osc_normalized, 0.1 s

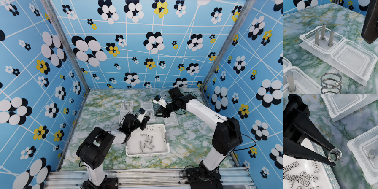R 348 -73 186, 10 70 -71, 84 -44 -31, 31. L 354 -12 128, 51 -82 -27, -82 -56 14, 15. Camera -74 84 878, 66 -7 -75, -10 -99 1

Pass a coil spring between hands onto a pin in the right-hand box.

[0.000, 0.000, 0.000, 0.000, 0.000, 0.000, 0.33, 0.000, -0.002, 0.004, -0.003, -0.002, -0.003, 1.00]
